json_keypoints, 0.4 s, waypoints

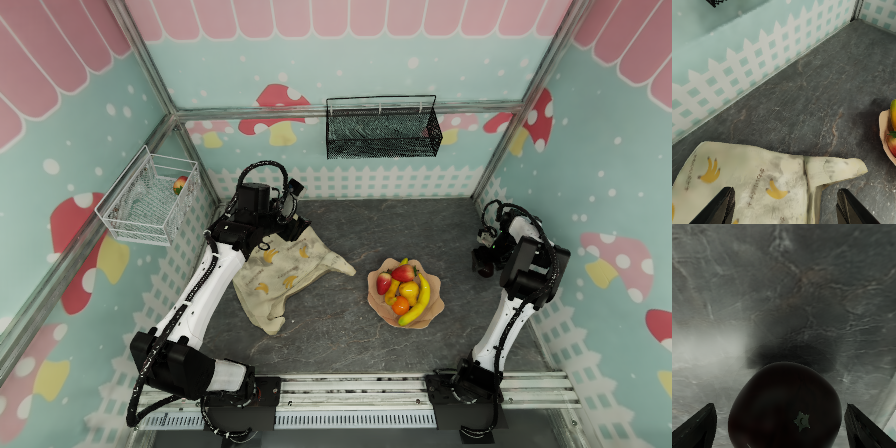R 369 -490 36, -4 2 -100, 2 -100 -2, 81. L 383 148 315, 67 -49 -56, -65 -75 -12, 64. Camera -128 43 903, 63 0 -77, -1 -100 -1
{"right": {"points": [374.0, -492.8, 156.3, 367.7, -439.7, 37.6, 369.9, -540.5, 35.3]}, "left": {"points": [303.1, 206.6, 382.1, 356.1, 116.4, 309.9, 410.7, 179.2, 320.2]}}

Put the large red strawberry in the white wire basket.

{"right": {"points": [319.4, -453.6, 249.6, 329.9, -396.2, 133.1, 348.9, -496.1, 130.0]}, "left": {"points": [300.0, 94.3, 326.1, 328.1, -6.9, 254.1, 396.4, 43.7, 260.1]}}
